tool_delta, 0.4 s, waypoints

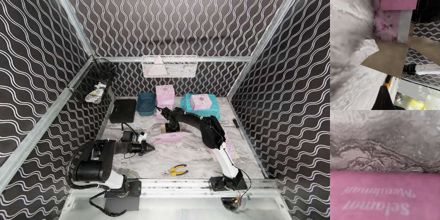R 49 784 410, -6 100 -1, 99 6 9, 0. L -81 746 271, 91 39 12, 38 -92 7, 0. Camera 799, 0 78 63, 100 0 0

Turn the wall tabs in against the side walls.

R500501505499499500500 L548502507500502499500
